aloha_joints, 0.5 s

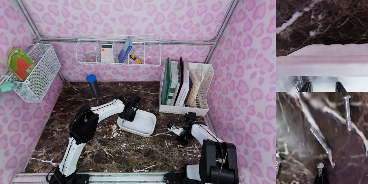R joints -9 79 36 -40 -7 -58, 219 -319 16, 13 10 -99, 76 -65 3, 3. L joints -42 130 101 -51 -6 -21, 369 8 20, 19 -3 -98, -34 -94 -4, 33. Camera -107 -46 876, 64 -1 -77, -1 -100 1
[-0.725, 2.272, 1.767, -0.892, -0.106, -0.359, 0.36, -0.163, 1.381, 0.621, -0.692, -0.120, -1.017, 0.03]

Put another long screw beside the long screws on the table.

[-0.725, 2.275, 1.764, -0.890, -0.106, -0.359, 0.32, -0.163, 1.381, 0.621, -0.692, -0.120, -1.017, 0.00]
